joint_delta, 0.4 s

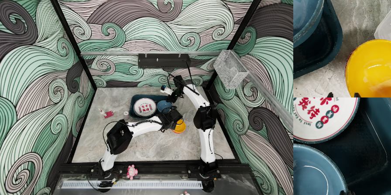R joints 14 133 128 -71 -23 -43, 471 -114 138, 13 44 -89, 87 -48 -11, 6. L joints -60 116 93 -35 -18 -32, 292 -113 113, 50 -29 -82, -42 -91 6, 25. Camera -125 53 884, 65 0 -76, 0 -100 0

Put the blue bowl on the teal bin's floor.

R503532487518485396494 L506554520533504505501
